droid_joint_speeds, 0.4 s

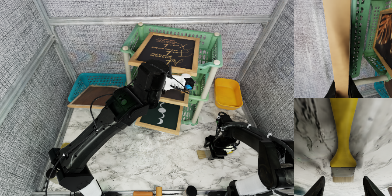R joints 2 87 43 -48 -20 86, 216 -246 29, -4 32 -95, -100 -9 1, 62. L joints -54 94 119 -38 -38 83, 341 17 504, 95 -27 -17, -16 5 -99, 14. Camera -127 70 893, 64 0 -77, -1 -100 -1

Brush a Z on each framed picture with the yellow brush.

[0.00, 0.06, -0.06, 0.12, 0.00, 0.01, 0.31, 0.00, 0.00, 0.00, 0.00, 0.00, 0.00, 1.00]
